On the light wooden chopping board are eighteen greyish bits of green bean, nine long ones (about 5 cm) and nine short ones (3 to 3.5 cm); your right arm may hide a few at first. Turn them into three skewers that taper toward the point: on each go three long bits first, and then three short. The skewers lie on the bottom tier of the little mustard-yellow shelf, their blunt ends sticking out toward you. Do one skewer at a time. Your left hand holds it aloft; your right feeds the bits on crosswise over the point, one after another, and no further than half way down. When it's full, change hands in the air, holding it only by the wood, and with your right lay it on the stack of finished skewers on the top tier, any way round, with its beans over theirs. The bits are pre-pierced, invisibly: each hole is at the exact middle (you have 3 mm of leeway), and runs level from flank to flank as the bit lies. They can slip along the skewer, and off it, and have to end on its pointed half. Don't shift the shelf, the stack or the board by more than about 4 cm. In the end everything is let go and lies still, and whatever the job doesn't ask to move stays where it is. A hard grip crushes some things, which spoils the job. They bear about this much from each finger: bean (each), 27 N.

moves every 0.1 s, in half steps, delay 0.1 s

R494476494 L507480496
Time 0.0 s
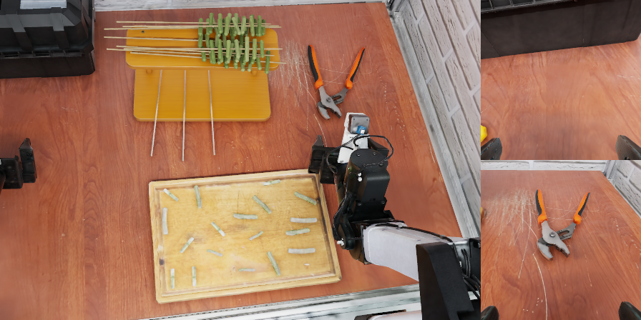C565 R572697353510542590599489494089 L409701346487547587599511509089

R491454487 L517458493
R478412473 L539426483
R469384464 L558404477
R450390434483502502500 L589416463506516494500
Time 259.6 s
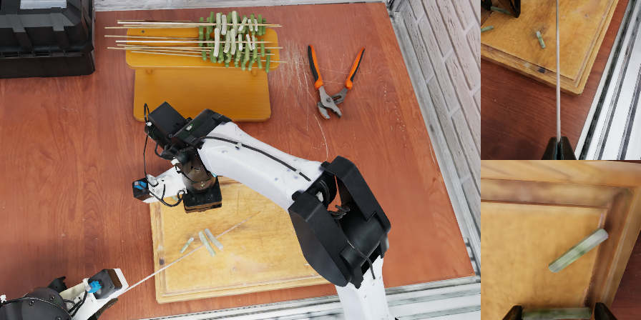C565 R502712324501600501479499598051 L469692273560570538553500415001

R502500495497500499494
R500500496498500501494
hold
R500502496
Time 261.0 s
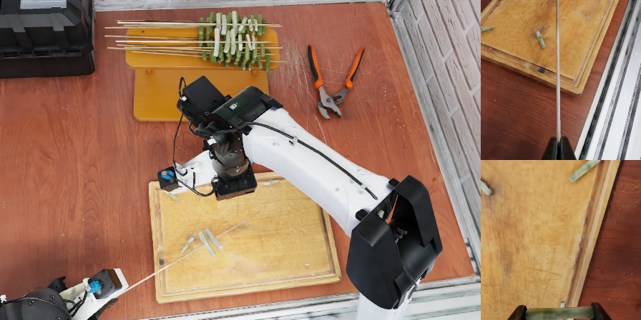C565 R520689322499600503468497595046 L469692273560570538553500415001

R616514453493454495500
R568530458495458498500
R527520470502464504500
R492496486507474508500
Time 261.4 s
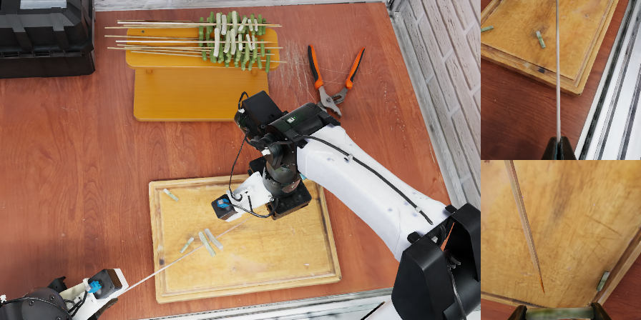C565 R536696315504600496452506587046 L469693273560570538553500415001

R482482492509484509500
R481476494508490507500
R487476493506494506500
R494476494505496504500
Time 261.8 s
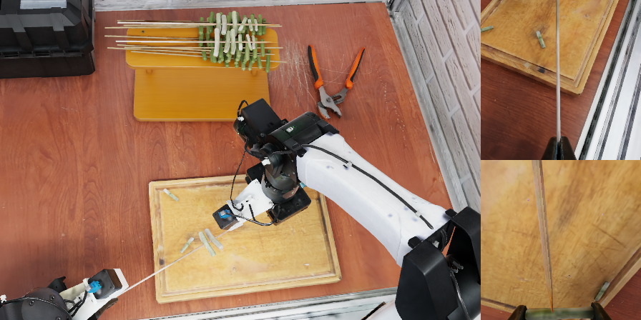C565 R534696315502600498448503585046 L469693273560570538553500415001

R496476493503496505500
R496476493503496505500
R496476493503496505500
R496480493
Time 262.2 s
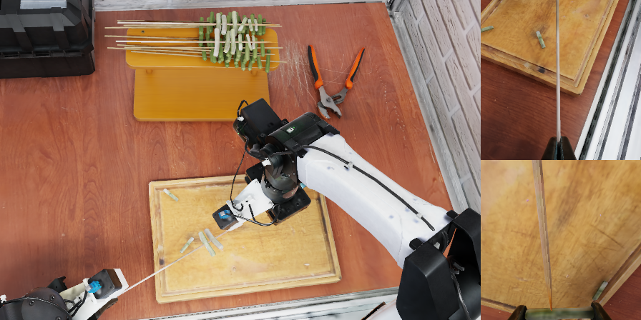C565 R534695315501600500447501585046 L469693273560570538553500415001

R496486493
R499494494
R500498496
hold
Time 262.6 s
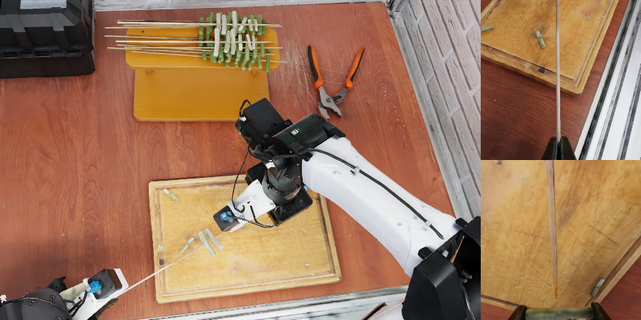C565 R534693314500600499446501584046 L469693273560570538553500415001

hold
R497498504
R497498504
hold
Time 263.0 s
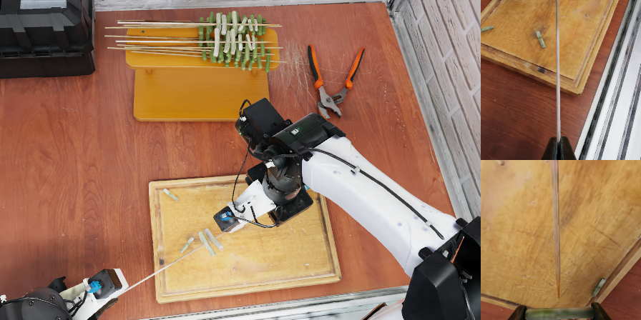C565 R534693314500600499446500584046 L469693273560570538553500415001

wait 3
R496502497
R492502493
R488502491
R487502489
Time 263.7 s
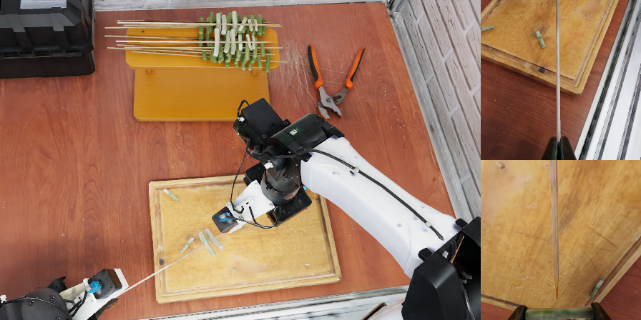C565 R533693313500600500445500583046 L469693273560570538553500415001

R488502491
R488502491
R488502491500506500500
R488502491500506500500
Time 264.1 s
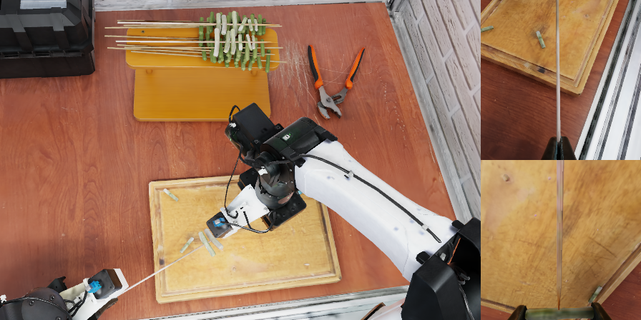C565 R530693312500600500444500583046 L469693273560570538553500415001

R484502488500506500500
R479502486500506500500
R466504480499506503500
R455504476497506504500
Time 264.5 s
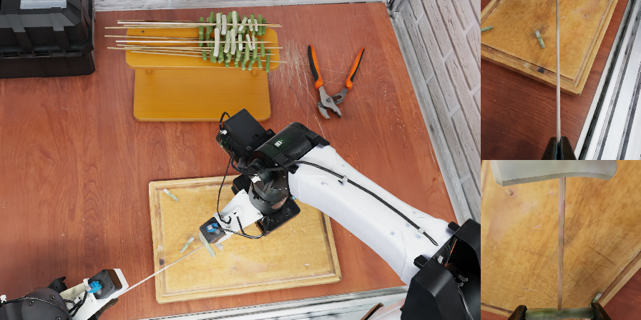C565 R527693309500600500444500583046 L470692273560570538553500415001

R442506468496508505500
R430508463495508507500
R435512465494510506500
R446512472494510506500
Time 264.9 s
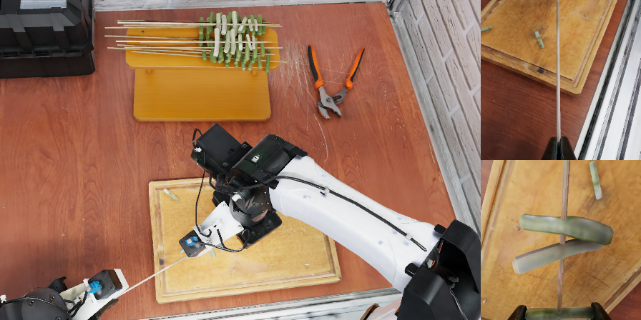C565 R518693303498600498442500582046 L470693273560571537553500415001

R462510484496512505500
R473508492497510504500
R481508499497508504500
R485508501499506503500
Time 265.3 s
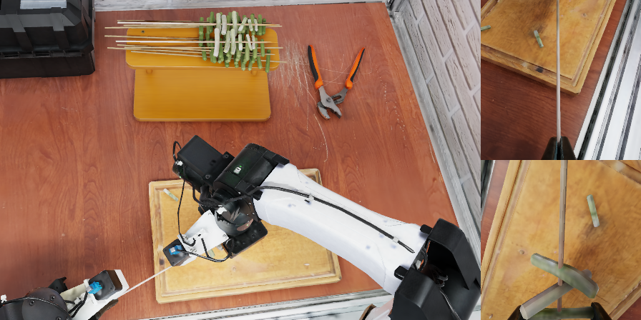C565 R514693300497600497444501583046 L470693273560571537552500415001

R490508503499506503500
R490508503499506503500
R490508503
R492508502
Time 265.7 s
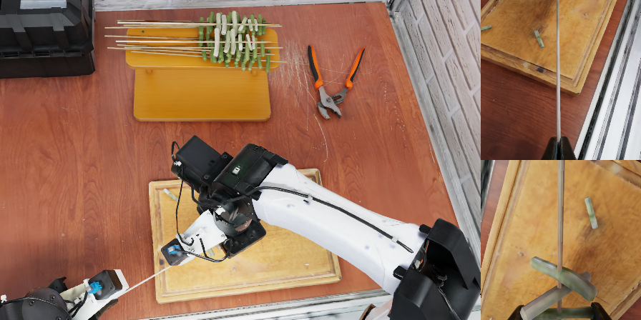C565 R514693300496600497445500584046 L469693273560571537553500415001

R492508502
R494506501
R496506500
hold
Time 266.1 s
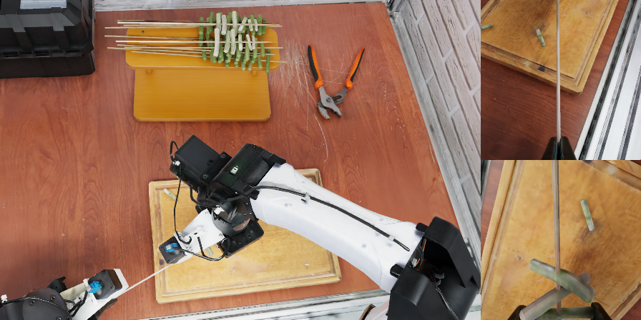C565 R513694301495600497447500585046 L469693273559571538553500415001

hold
L502496499
L502496499
L502496499
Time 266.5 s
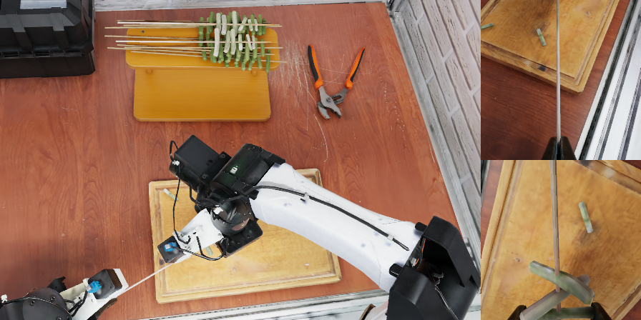C565 R512694301495600496447500585046 L469693273559571538553500415001

hold
hold
L502498499
hold
hold
L504498498
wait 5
R503500501499500498514
R503500501502500499513
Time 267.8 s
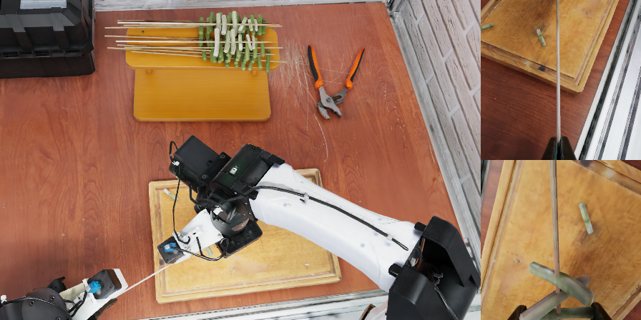C565 R512694300495600496447500585050 L469693273560571538553500415001

R503500501502500499509
L495506498
R501496502 L494508497
R499494503 L494508497
